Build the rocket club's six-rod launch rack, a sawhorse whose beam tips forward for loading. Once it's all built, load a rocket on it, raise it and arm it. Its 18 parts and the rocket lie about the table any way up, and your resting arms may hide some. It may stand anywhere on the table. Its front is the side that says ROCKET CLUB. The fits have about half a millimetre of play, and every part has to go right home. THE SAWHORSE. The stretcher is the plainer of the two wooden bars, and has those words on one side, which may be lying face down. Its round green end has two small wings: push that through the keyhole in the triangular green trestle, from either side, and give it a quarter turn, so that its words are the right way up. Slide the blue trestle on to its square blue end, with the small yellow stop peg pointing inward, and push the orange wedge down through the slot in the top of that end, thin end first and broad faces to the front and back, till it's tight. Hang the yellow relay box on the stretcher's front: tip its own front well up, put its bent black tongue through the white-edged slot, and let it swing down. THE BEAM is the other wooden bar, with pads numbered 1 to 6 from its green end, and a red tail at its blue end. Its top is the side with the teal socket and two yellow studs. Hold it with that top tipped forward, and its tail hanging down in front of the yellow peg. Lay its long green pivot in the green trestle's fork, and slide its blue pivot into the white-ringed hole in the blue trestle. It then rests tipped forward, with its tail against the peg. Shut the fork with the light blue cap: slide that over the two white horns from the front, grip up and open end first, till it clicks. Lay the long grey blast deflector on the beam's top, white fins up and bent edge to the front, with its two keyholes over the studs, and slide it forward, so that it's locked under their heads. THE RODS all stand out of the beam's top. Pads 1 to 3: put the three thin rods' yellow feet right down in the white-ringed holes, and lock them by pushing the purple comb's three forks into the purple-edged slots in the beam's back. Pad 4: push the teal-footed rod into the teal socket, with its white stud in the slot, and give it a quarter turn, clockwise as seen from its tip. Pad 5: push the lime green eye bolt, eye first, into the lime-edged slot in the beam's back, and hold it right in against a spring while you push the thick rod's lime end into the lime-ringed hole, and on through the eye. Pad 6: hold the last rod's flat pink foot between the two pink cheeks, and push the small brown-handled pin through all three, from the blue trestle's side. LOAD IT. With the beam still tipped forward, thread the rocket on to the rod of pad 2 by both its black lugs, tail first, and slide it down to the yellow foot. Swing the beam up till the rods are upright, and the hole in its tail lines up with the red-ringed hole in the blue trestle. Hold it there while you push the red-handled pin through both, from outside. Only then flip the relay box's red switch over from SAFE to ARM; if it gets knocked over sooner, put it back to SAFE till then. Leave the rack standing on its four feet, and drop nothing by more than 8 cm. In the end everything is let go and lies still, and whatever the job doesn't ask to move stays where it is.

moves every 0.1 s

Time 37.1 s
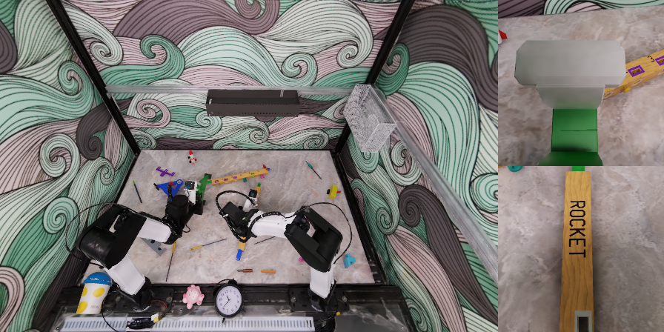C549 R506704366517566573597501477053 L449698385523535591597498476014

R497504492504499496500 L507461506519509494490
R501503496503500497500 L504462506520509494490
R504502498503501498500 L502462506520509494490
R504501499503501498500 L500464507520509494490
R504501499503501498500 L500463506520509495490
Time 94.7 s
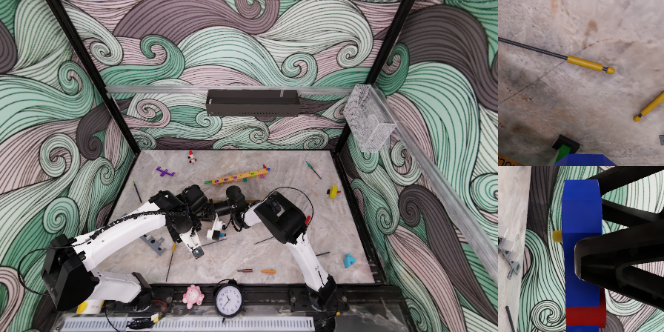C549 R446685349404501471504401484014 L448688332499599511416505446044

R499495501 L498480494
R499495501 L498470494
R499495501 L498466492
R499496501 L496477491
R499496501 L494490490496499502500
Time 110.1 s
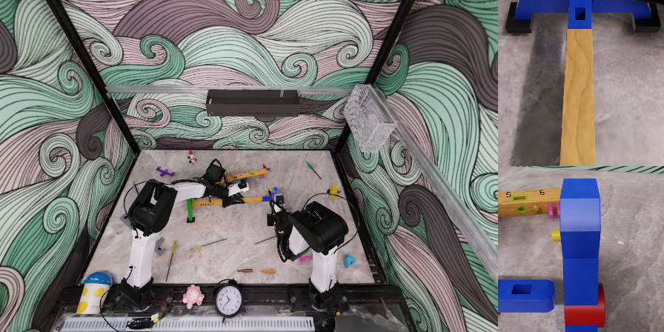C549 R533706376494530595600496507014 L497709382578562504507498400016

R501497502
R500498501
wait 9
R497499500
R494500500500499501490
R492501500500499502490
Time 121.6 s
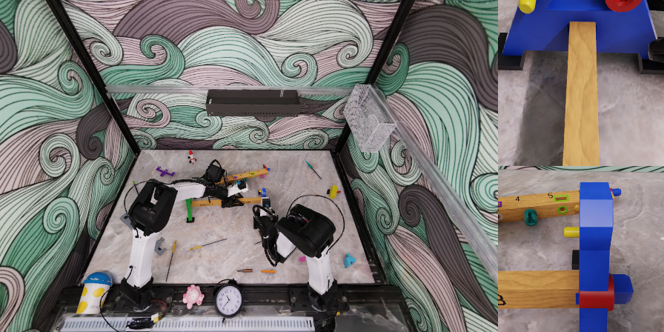C549 R519705371493528596600499508038 L495711382576565505508498400036

R506494462496498495500 L472470494
R510501468493496489500 L482472491502503499500
R511508471489493484500 L491480489501503499500
R511513472487489480500 L497490488500504499500
R510517471485486478500 L498495488
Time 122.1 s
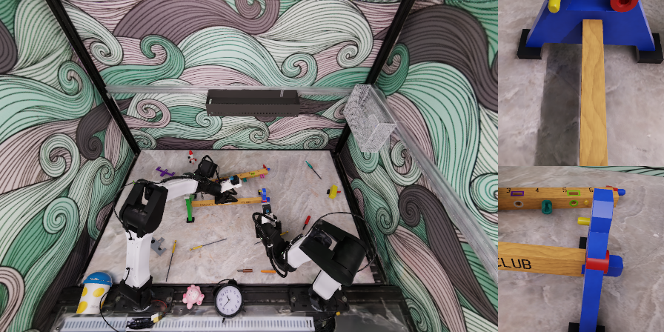C549 R520700361488533594598491516038 L489705383577564506508499400036

R508522469483484477500 L499495489
R507525467482483476500 L499494491
R507526465482482476500 L500493493
R509526464481481476500 L501492496
R510526464481480476496 L501494498
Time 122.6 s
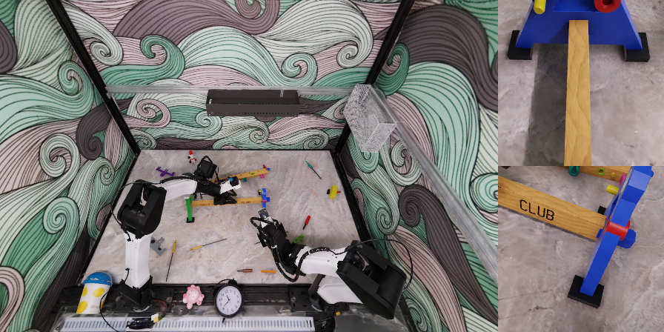C549 R520700353480547586591476534038 L489704381577564504506499400036

R510525464481480477500 L500498499
R508523464481480478500
R507520464481480479500 L500502500
R505516465481479481500
R506515464481479482500
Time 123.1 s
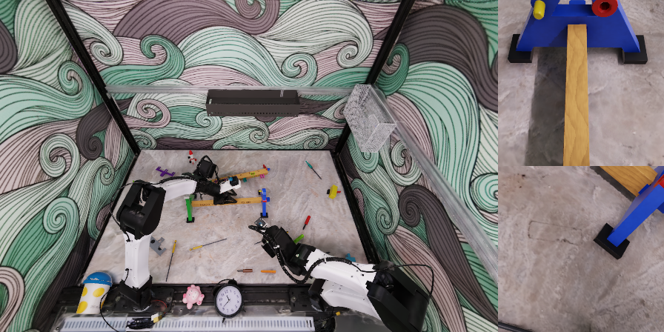C549 R522703342475567570572465560035 L489703381577563504506499400036

R507515464481479482500
R508514463481479483500
R508512463481479484495
R508511462481479486495
R507510462480479487500
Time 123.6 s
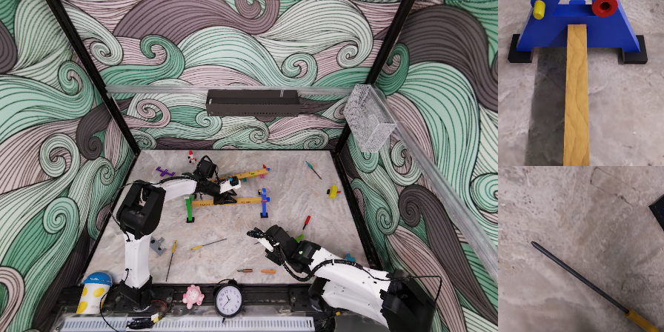C549 R524705332474583550549467580031 L489703381577563504506499400036

R508510461480478488500
R508508461479478489500
R508508460479478489500
R507507461479480491500
R508507464481482492500
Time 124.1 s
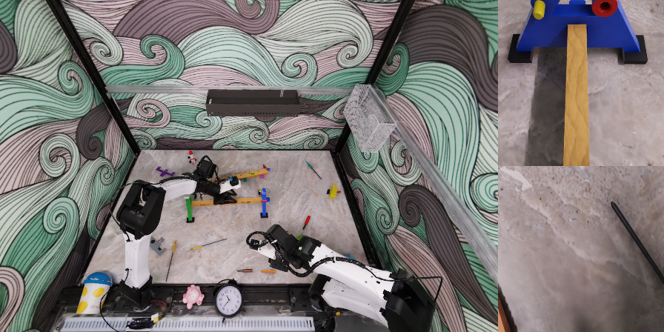C549 R525706321475593527525479595031 L489703381577563504506499400036

R508507467482485493500
R506505475486489495500
R505504479488491496500
R504503481489492497500
R504502481489492498500
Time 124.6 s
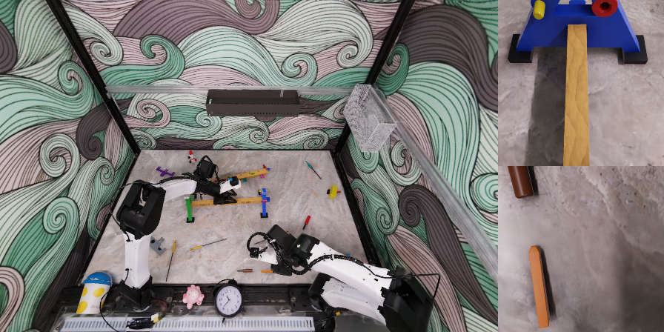C549 R526707316477596515513488598031 L489703381577563504506499400036

R504502481489492498500
R504502481489493498500
R504502481488493497500
R503502484490495498500
R503501487492496498500
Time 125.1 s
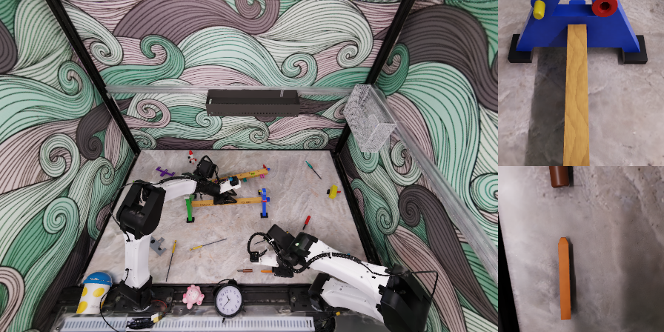C549 R526708312479597506505495600031 L489703381577563504506499400036

R503501489493498499500
R503501490494498499500
R503501491494499499500
R503501491494499499500
R502500493495499499500
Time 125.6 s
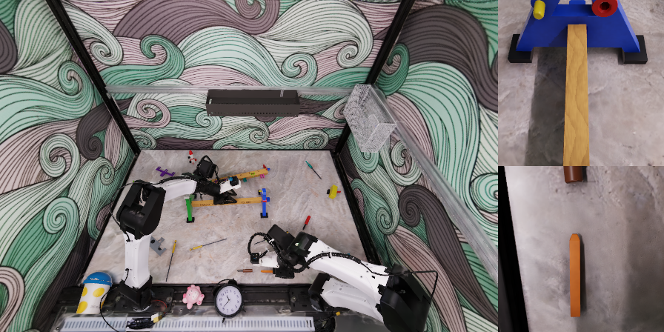C549 R527708310479598502504498600031 L489703381577563504506499400036

R501500495497499499500
R501500497
hold
hold
hold
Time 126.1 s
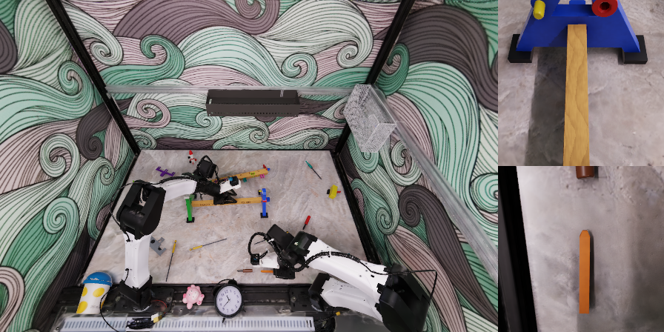C549 R527708309480598500503501600031 L489703381577563504506499400036

hold
R497507501
R495513502501501500500
R494517503
R495517501501502501500
R496515501
R497513502
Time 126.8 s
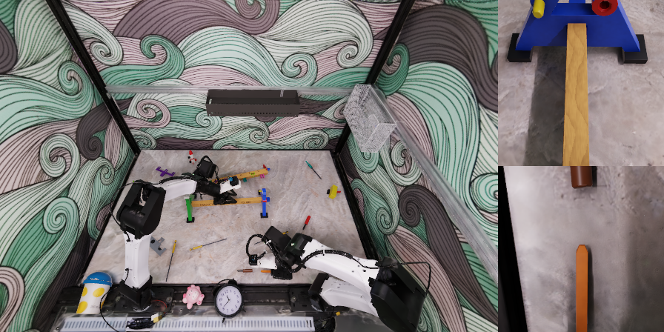C549 R525712310479598500503501600031 L489703381577563504506499400036

R497514501
R498514500
R499514500
R499513500
R499510500
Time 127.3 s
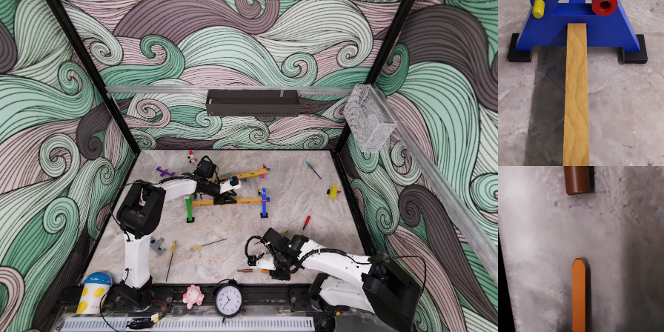C549 R524716310479598500504501600031 L489703381577563504506499400036

R500508499
R501506499
R502506499
R503506498
R503506498
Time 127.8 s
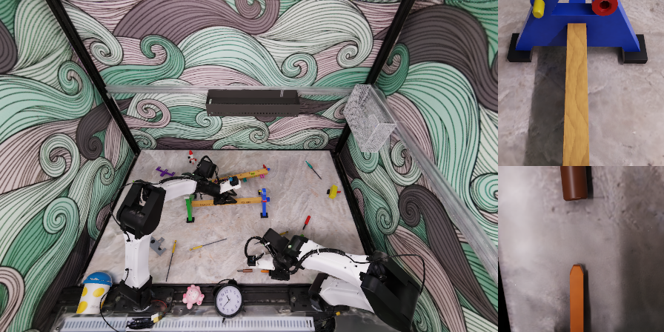C549 R524716311478598501504500600031 L489703381577563504506499400036

R502505498
R501502500
hold
hold
hold
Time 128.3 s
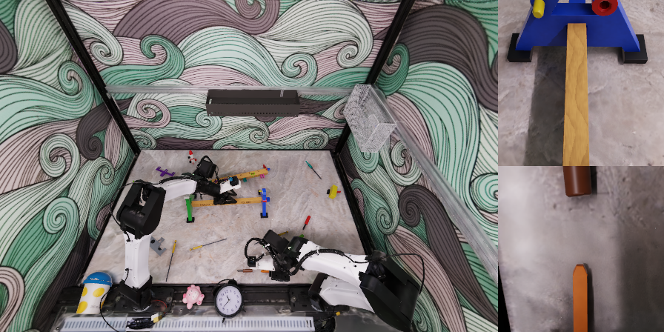C549 R524717310479598501505500600031 L489703381577563504506499400036

R501500500501500499469
R501500500500500499469
R500500500500500499488
R501500500500500500495
R500500500500500500494
R501500500500500500494
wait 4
R501486500
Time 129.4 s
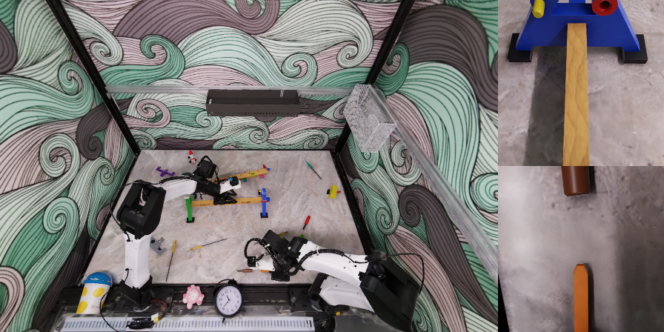C549 R524717310479598501505500600006 L489703381577563504506499400036

R501471501
R506470515500504500494
R510476530501508500494
R514489528499508499494
R518496526498506499494
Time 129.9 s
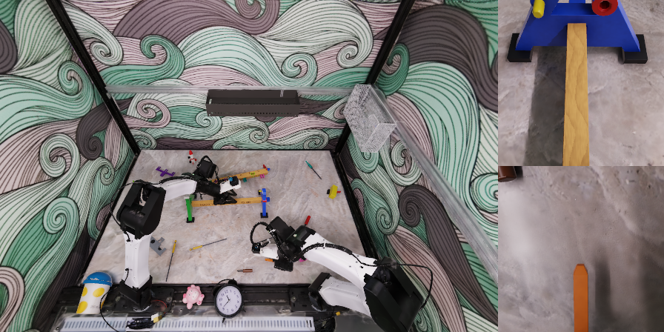C549 R528710318480598504516499599006 L489703381577563504506499400036

R518497529499505500494
R519497534501506502494
R518498532501504503494
R514498528502502504494
R510497525503501504494
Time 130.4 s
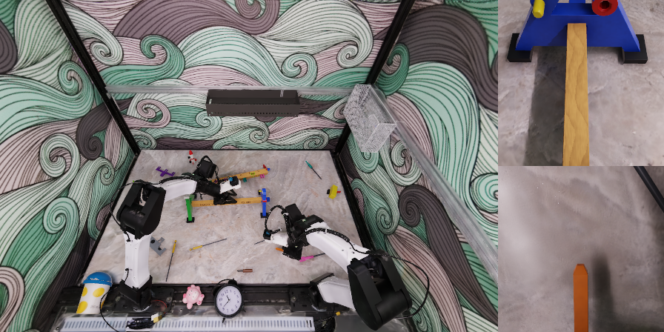C549 R539712328484599504529501596006 L489703381577563504506499400036

R506497523503500504494
R502496518503499504494
R497499513503498504494
R495502510503498504494
R494504508502498503494
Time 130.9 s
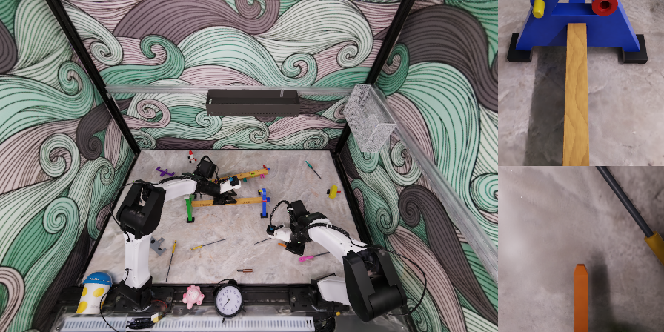C549 R542713333483598506531499595006 L489703381577563504506499400036

R495504504501498503494
R495506502500499503494
R496507501
R496509501
R496508501
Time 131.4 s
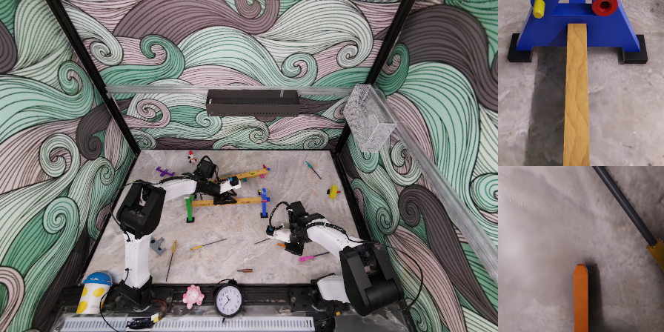C549 R542716333483598507531499595006 L489703381577563504506499400036

R495505502
R495502502500499503494
R495500502
R496500500
R496500500
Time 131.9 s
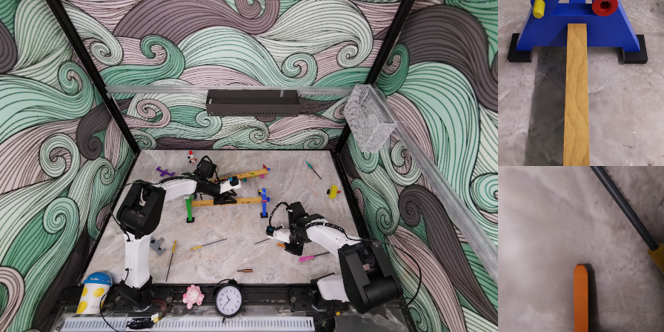C549 R542717334482598507530499595006 L489703381577563504506499400036

R496500500
R497500500
R498499500
hold
hold
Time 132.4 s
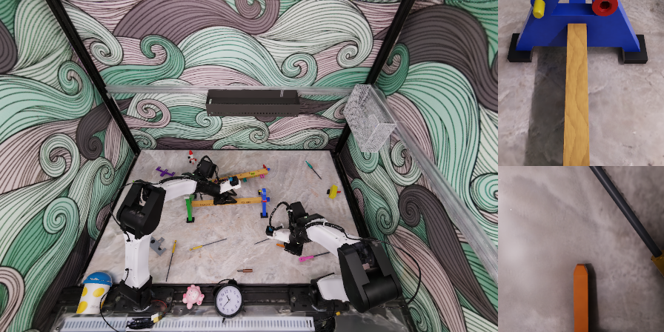C549 R541717333480598506530500595006 L489703381577563504506499400036

hold
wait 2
R500500501501500499525
R500500501501500499525
R500500501501500499519
hold
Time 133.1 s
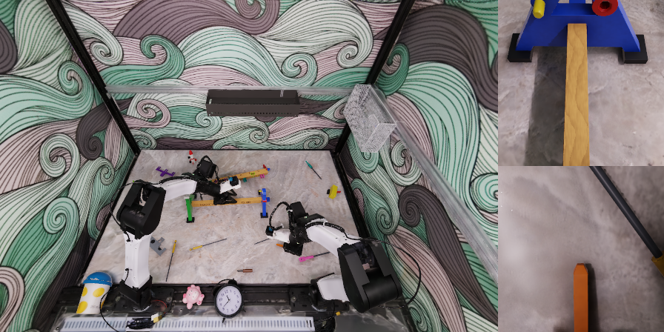C549 R541717334480598506530500596029 L489703381577563504506499400036

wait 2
R504486500
R506473498
R507466498500500502500
R508466497499499505500
R508482492497498511500
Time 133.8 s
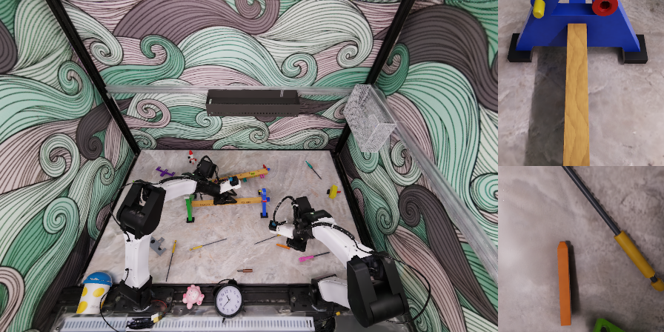C549 R544708335478597510532497595029 L489703381577563504506499400036

R504494488496496517500
R500501489499495522500
R496504489501494525500
R493504491506494526500
R492501496510494526500
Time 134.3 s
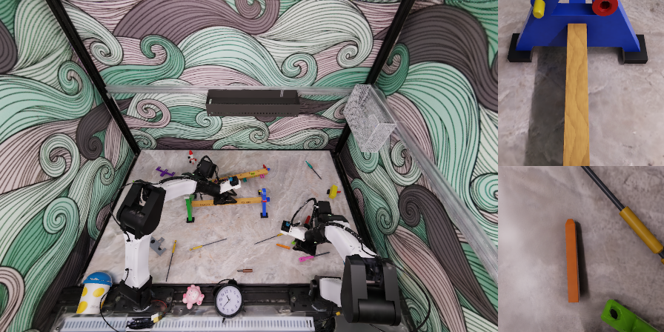C549 R548710332457590510534506594029 L489703381577563504506499400036

R492501498514495524500
R492500500517496523500
R491498500514496518500
R490495501510495512500
R490494502506495508500
